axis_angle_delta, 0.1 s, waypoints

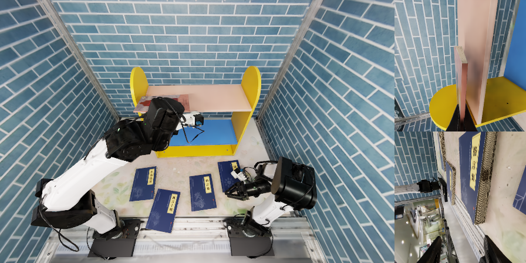R 133 -223 84, -9 92 -38, 2 -38 -93, 51. L 322 30 470, 96 -3 -29, -29 1 -96, 3. Camera -57 -58 801, 64 -1 -77, -1 -100 1

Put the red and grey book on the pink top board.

right position: 0.1 -0.1 -0.1; rotation: -0.46 -0.16 0.87 0.7; gripper: 5.2
left position: 2.5 -1.0 0.2; rotation: -0.12 -0.06 -0.99 4.9; gripper: 0.0
